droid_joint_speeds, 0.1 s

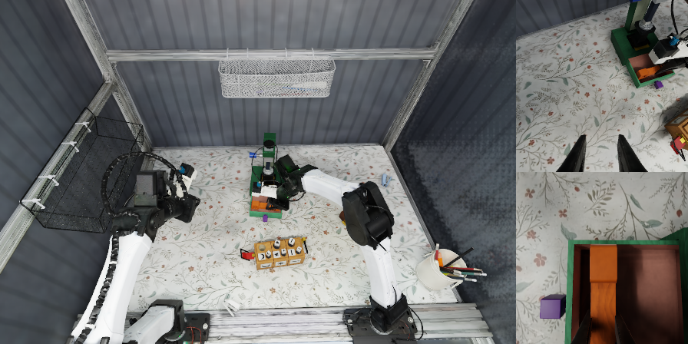R joints 30 127 97 -40 -25 -49, 393 7 47, 5 52 -86, 99 -10 -1, 20. L joints -3 61 62 -48 15 16, 296 248 244, 65 -30 -70, -41 -91 0, 28. Camera -122 54 880, 63 -1 -77, -2 -100 -1

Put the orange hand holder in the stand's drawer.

[-0.01, 0.05, -0.04, 0.09, 0.00, -0.01, 1.00, 0.00, 0.00, 0.00, 0.00, 0.00, 0.00, 0.70]
